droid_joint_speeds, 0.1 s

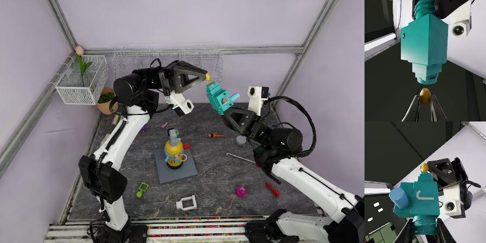R joints 30 70 55 64 -42 79, 218 -54 521, 10 82 56, 78 29 -56, 33. L joints -25 103 112 62 72 95, 262 11 604, -31 -91 29, 89 -38 -25, 13. Camera -110 67 878, 63 -2 -77, -2 -100 0

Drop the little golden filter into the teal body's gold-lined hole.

[0.00, 0.00, 0.00, 0.00, 0.00, 0.00, 1.00, -0.01, -0.03, -0.10, 0.09, -0.02, -0.01, 1.00]
